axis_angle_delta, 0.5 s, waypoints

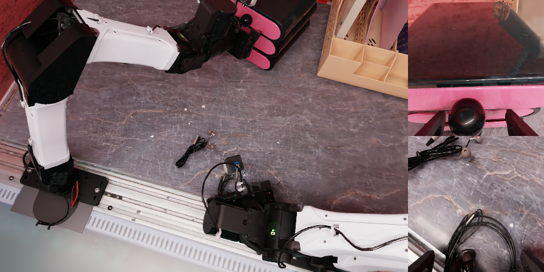R 79 -91 19, 51 32 -80, 54 -84 1, 89. L 459 -20 137, 83 -39 -40, -43 -90 -1, 63. Camera -89 -65 704, 39 11 -92, 27 -96 0

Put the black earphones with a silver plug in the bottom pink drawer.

right position: 0.1 -0.5 -0.7; rotation: -0.99 0.09 0.06 0.2; gripper: 5.6
left position: -6.2 3.2 -4.3; rotation: -0.48 -0.88 0.04 7.2; gripper: 5.2
